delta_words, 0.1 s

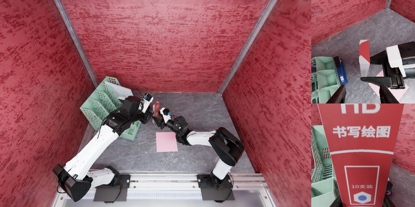R 14 691 471, -78 1 62, 62 0 78, 44. L -30 583 425, 51 56 65, 79 0 -62, 45. Camera 894, 1 77 64, 100 -1 0

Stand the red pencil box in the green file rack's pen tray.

R close 44 L right 23 down 10 away 25 tipaway 1 close 1
